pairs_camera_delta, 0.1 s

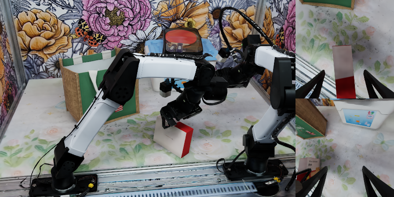R 267 -49 1169, -50 35 79, 83 -7 56, 81. L 93 77 1078, -30 59 75, 77 -31 55, 90. Camera 717, 0 -86 -50

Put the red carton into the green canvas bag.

R: grip=+1 | L: position x=+2 y=+18 z=+7 rotation rx=-0.1 ry=-0.7 rz=-0.5 grip=-6
